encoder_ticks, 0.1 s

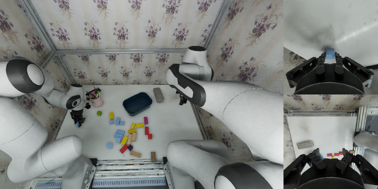R joints -1 -40 0 -154 -1 113 45, 328 -314 309, -3 -2 -100, -100 1 3, 85. L joints 24 13 -11 -151 31 139 -31, 306 415 30, -39 21 -90, -49 -87 1, 34. Camera -124 -66 895, 64 -2 -77, -2 -100 1
2038,1597,2049,298,2035,3331,2561,85,2321,2194,1925,326,2402,3635,1700,34

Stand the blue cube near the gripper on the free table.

2038,1597,2049,298,2035,3331,2561,85,2320,2197,1926,328,2403,3635,1699,40
